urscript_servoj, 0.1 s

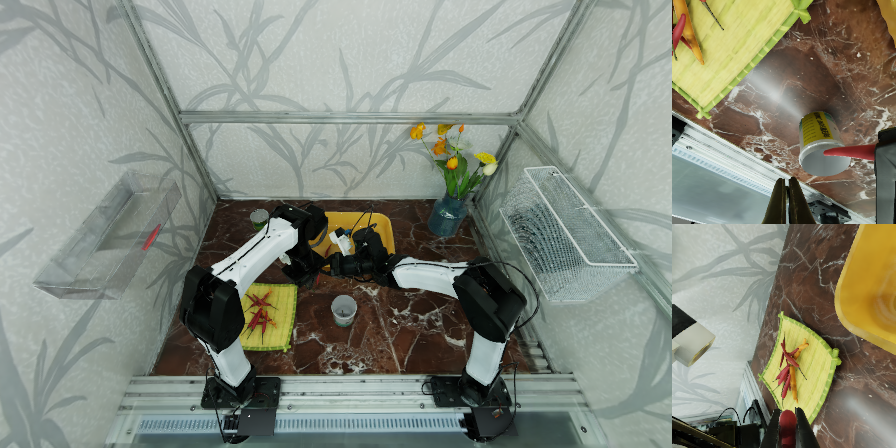R joints 43 107 64 13 -35 49, 300 104 153, 14 90 -41, 33 -43 -84, 9. L joints -29 99 90 -85 9 -75, 237 131 171, -16 -11 -98, 71 -71 -4, 2. Camera -128 59 868, 64 -1 -76, 0 -100 0
servoj([0.7503, 1.8743, 1.1187, 0.2310, -0.6034, 0.8573]) # right
rq_move(232) # right
servoj([-0.5148, 1.7276, 1.5670, -1.4784, 0.1542, -1.3128]) # left
rq_move(249) # left

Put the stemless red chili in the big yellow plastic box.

servoj([0.6747, 1.9793, 1.3125, -0.0632, -0.6236, 0.7482]) # right
rq_move(238) # right
servoj([-0.6356, 1.7077, 1.5033, -1.3697, 0.1092, -1.5157]) # left
rq_move(255) # left
